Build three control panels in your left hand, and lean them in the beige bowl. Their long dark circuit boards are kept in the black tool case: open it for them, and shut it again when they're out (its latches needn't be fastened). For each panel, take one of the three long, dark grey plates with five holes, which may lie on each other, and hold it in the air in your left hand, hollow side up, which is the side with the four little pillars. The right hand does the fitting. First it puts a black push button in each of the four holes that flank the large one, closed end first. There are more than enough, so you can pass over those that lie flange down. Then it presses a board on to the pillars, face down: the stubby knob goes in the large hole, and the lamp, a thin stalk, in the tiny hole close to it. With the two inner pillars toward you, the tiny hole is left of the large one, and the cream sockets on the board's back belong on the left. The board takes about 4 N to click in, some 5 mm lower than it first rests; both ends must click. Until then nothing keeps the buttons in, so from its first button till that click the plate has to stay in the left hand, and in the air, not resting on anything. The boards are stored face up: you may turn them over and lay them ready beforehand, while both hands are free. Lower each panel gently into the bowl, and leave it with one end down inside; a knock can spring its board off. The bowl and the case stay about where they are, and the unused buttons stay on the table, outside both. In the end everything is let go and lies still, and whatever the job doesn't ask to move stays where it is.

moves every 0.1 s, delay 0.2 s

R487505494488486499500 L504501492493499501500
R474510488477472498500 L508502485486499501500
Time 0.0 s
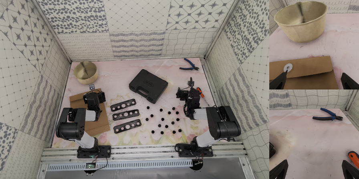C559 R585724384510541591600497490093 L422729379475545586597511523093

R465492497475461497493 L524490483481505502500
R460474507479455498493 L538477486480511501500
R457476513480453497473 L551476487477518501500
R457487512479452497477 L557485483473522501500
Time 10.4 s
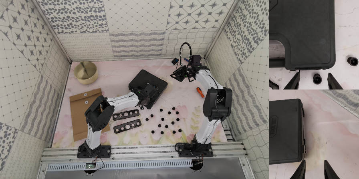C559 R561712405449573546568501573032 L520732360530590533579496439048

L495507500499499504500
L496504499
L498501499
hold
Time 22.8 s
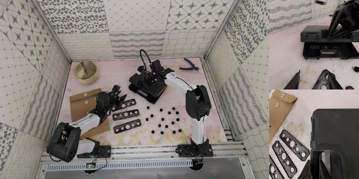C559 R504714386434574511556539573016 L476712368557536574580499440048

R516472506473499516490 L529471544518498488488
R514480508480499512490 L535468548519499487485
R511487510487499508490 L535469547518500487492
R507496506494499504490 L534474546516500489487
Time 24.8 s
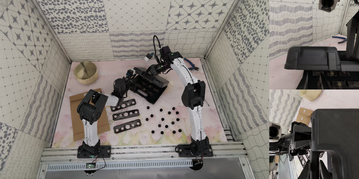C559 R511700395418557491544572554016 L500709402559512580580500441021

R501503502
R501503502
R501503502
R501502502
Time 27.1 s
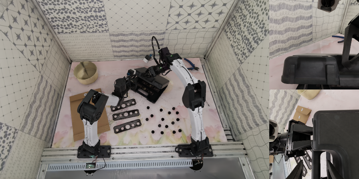C559 R511702394421560493546567559040 L500709402559513580581499441021

R533476503515498497500 L500497500
R541471497527498493500 L500497500
R547461490539498490500 L500497500
R546450483546497490500 L499497500
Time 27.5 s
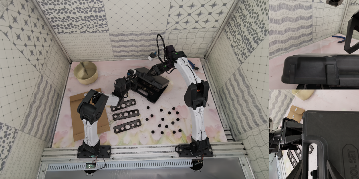C559 R520702398424565500550558564041 L500709402559513580581499441021

R542444485551496490500 L500497500
R536454486551496490500 L499498500
R533469485548497488500
R528477483547497488500
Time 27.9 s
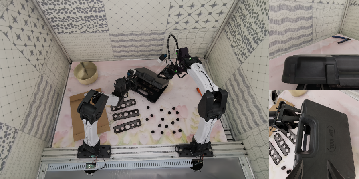C559 R536693391434571525555523580041 L500709402559512580581499441021

R526476483548497488500
R526472484550497488500
R526468485551498487500
R518471487551500488509
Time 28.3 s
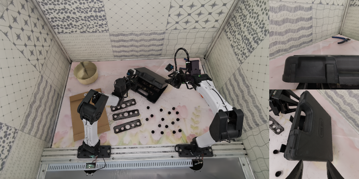C559 R548693382444564552554481582041 L500709402559512580581499441021

R510476487550502488509
R492489489542501491521
R478497491534500494516
R470505491522497497516
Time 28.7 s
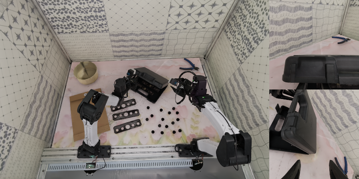C559 R555695375454546576549442565053 L500709402559512580581499441021

R472510488513495499508
R482500494508496502505
R489492498506497503500
R494486500505498504500
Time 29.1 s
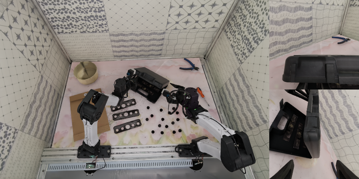C559 R547704370454537581541428556073 L500709402559512580581499441021

R493487499505497504500
R493489498503497504500
R493490497503497503500
R494493496501497503500
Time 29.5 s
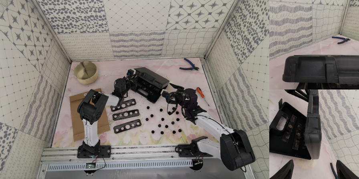C559 R547703371454534582542427554073 L500709402559511580581499441021

R495494496501497503500
R496495497501498503500
R497497498
R498499499
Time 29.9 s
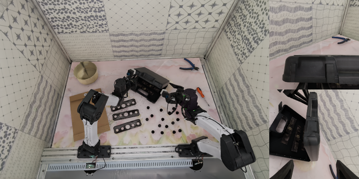C559 R546701370453532582542426553073 L500709402559511580581499441021

hold
hold
hold
hold
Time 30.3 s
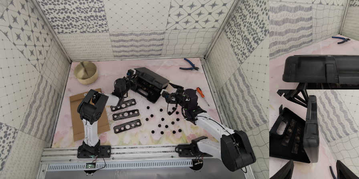C559 R545701370451531582543427553073 L500709402559512580581499441021

R497499506502501498500
R494497513505502498500
R488502520505502497490
R485506526504502496490
R485503529503502497494
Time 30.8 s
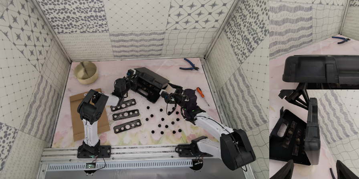C559 R543702371450530581542427553071 L500709402559512580581499441021

R487497530503502498500
R492493527504502499500
R494495522503502499500
R497497516
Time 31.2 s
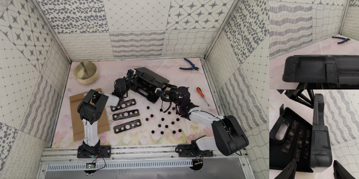C559 R538706377451533580540427555064 L500709402559512580581499441021

R498497512
R500495510
R500494510
R500495510
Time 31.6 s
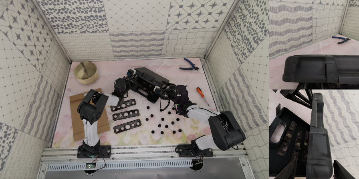C559 R537707379451533580540426555064 L500709402559512580581499441021

R500495510
R500496507501501499461
R501498504501501499461
R501500502500500499479
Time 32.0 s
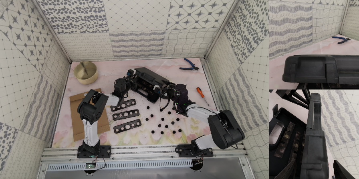C559 R537706381451532581540426553055 L500709402559512580581499441021

R501501501500500499494
R501501501500500499494
R501501501500500499494
R502505499491499503504
R502508498481497507500
R506503502474496513500
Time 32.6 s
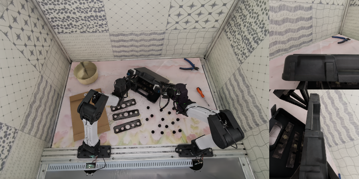C559 R536705382452532581540425553031 L500709402559512580581499441021

R509501504469497517500
R512500506468497519500
R512499507468497520500
R513501508468497520500 L495498493502501499500
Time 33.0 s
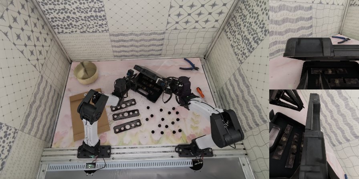C559 R540700388447539575548441565031 L500709402559512580581499441021

R513501508468498520500 L490496486504501498500
R513502509469498520500 L483500473501502496500
R514503509469498520500 L480499467500503493500
R514504510471499519500 L482497466488505483500
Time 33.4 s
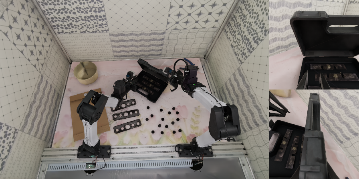C559 R546697395441545567556463574031 L499712398559514579580498440021

R514505511473499518500 L487496468477507473500
R512505509478500515500 L495490475470508466508
R510504508483501512500 L500490478465509463508
R506504503489501507500 L504492481463510463505
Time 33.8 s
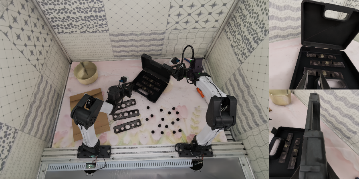C559 R552695403434548557560488579031 L492713387563516576577479440022

R504504500493501504500 L505493481462510464500
R502504498495501503500 L504492481462510464510
R502504498495501503500 L503490480462511464510
R502503498495501503500 L502488481463511463506
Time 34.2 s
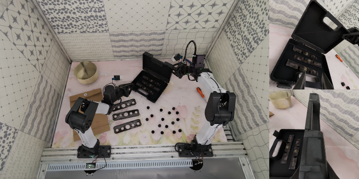C559 R554695406431549554560497580031 L491709383573515567559436450030

R502503498495501503500 L502486482464511463500
R502503498495501503540 L501484482466510464513
R502503498496501503540 L501484483468510466512
R501504497496501502527 L500493488475507474507
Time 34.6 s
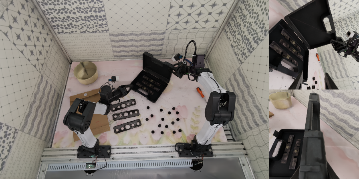C559 R554695406431549554561497579039 L491707378582510557528407476040

R499504496496500502500 L499500492482505482500
R502502488496498501500 L500505496489504490500
R507499481496496501500 L500505498494502494500
R518493475496498500500 L500502500498502497500
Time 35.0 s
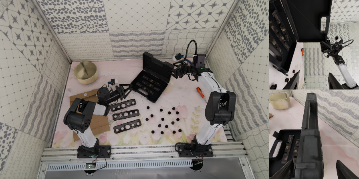C559 R555696407432549554562500578073 L491704374586502552504400499049

R526487472497499498500 L500502500
R514484458495502492500 L501504500
R498485445494503487500 L500504500
R476492440492504484500 L500504501
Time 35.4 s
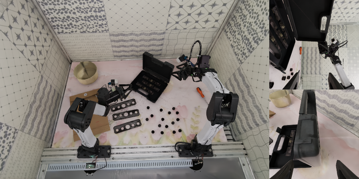C559 R562697402433553551564507576073 L490704374586501551500400502049

R463502442491505482500 L500502501
R453518463489505482500
R451530481489507483500
R449539494488507483500
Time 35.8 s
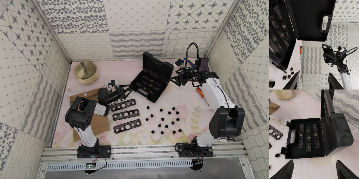C559 R553691386441564549565502576073 L490706374587501550500400503049

R449542499488507483500
R451543509490506484487
R455541516493504485487
R463543525494503486469
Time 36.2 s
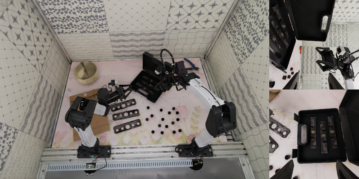C559 R533703381452579538564503577070 L490705374587501550500400502049

R468547530494502487476
R475540527496502490476
R480532522497501493488
R489515511499500495494
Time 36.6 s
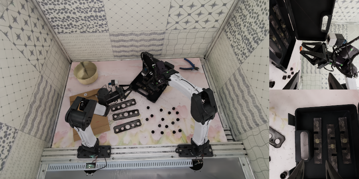C559 R518719389462587530565502576034 L490705374587501550500400502049

R495502506501500497500
R499497500
R500497498
R499497498
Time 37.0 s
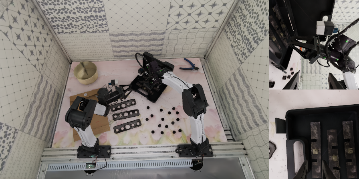C559 R514726393466590528565501576026 L491705374587501550500400502049

R499497499
R499497499
R499497499
R500497500
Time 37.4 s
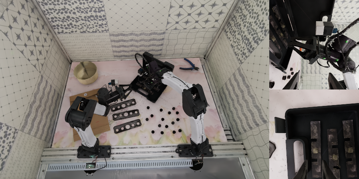C559 R514726393467590528566500576026 L491705374587501550500400502049

R500497500
R500497500
R500497500
R500497500
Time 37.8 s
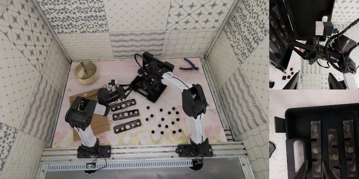C559 R514726393468590529566500575026 L491705374587501550500400502049

R500497500
R500497500
R500497500
R500497500
R500497500
R500497500
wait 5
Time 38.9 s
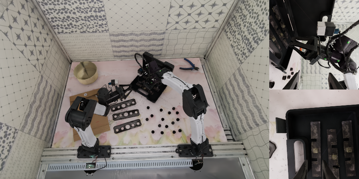C559 R514725393467590529566499576026 L491705374587501550500400502049

R497508504501498501492
R495514508502497502492
R494523510502497502495
R495534510
R498542505
R500547502496499498500
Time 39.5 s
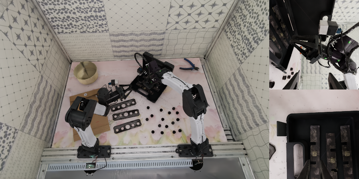C559 R513724395465588532564497577018 L491705374587501550500400502049

R502543498495499498500
R502537498495500498500
R502529497496500499500
R501526498496500499500
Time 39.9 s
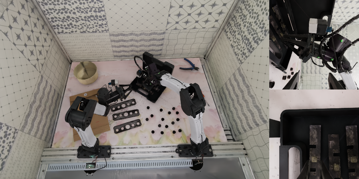C559 R512731395465588531563497578018 L491705374587501550500400502049

R501525498496500499500
R501524498496500499500
R501524498496500499500
R502524498496500499500
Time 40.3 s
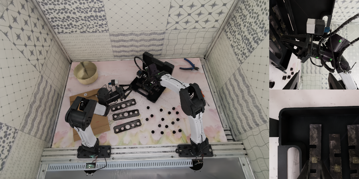C559 R512732395465588531563497578018 L491705374587501550500400502049

R502522497496500498500
R502514498497500499500
R501504500
R501498501
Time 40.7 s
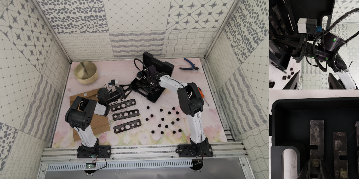C559 R513738394466590528562499578018 L491705374587501550500400502049

R501497501
R500498500
R500498500
R500498500
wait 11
R501502501
R503505502
R503505502
R501504502
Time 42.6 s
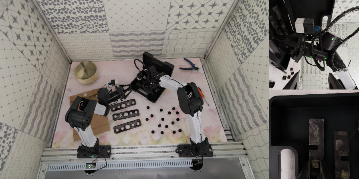C559 R513739394466590528562500578018 L491705374587501550500400502049

R499502502
R498502501
R498502501500501500482
R498503500500501500482
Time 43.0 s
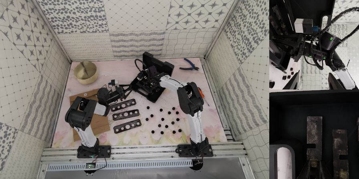C559 R514740395466590528563500578018 L491705374587501550500400502049

R499502500500501500490
R499502501500501500490
R500503501500501500490
R500503500
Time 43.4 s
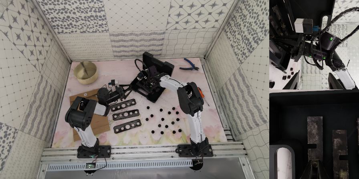C559 R514739395466590528563499578011 L491705374587501550500400502049

R501503500
R502496500
R503490500
R506479501
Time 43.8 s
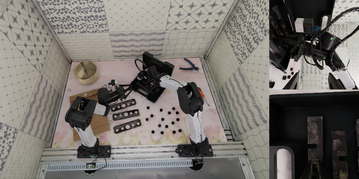C559 R514739395466589529563499578011 L491705374587501550500400502049

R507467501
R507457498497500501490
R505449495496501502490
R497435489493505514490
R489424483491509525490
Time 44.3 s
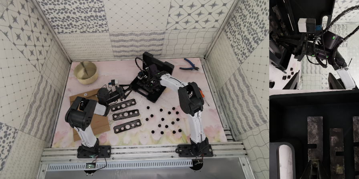C559 R515736395467591526564501577011 L491705374587501550500400502049

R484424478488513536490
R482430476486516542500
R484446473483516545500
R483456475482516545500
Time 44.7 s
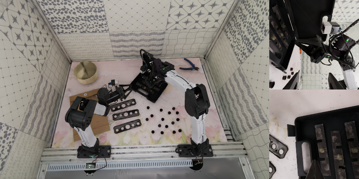C559 R513719391451584523569521569000 L491705374587501550500400502049

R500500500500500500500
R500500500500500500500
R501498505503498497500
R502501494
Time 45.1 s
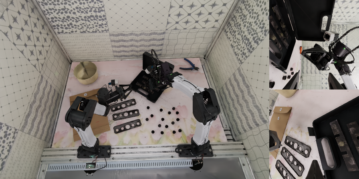C559 R513714385434572520569548554000 L491705374587501550500400502049

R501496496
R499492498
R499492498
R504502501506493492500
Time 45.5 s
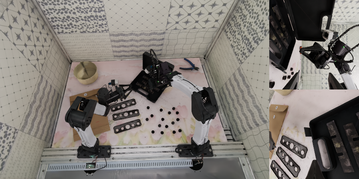C559 R513716386435574520570546555000 L491705374587501550500400502049

R509511505511487482500
R510518514516481473514
R509525524520477467512
R504531526520477467517
R503534526519478468507
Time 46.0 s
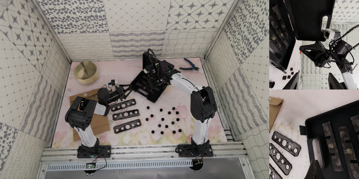C559 R514718390445581523568527569012 L491705374587501550500400502049

R500532520514485478505
R498529515509491487500
R499526508504496493500
R499524506503498497500
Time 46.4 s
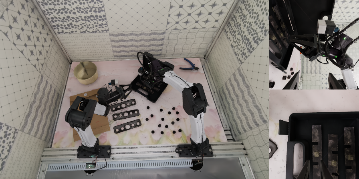C559 R513726395459588526559503581019 L491705374587501550500400502049

R500523501501498497500
R501524497499498497500
R500519499499498497500
R500514500499499497500
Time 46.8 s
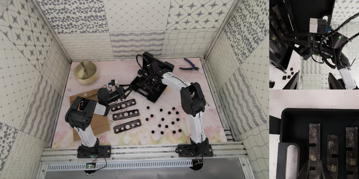C559 R514731396461588527558500582019 L491705374587501550500400502049

R500512500500499497500
R500510500
R500510500
R500510499499499497500
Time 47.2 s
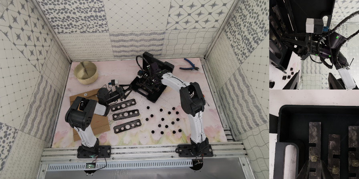C559 R514733396461588527557500582019 L491705374587501550500400502049

R500509499
R500507499
hold
R500498500
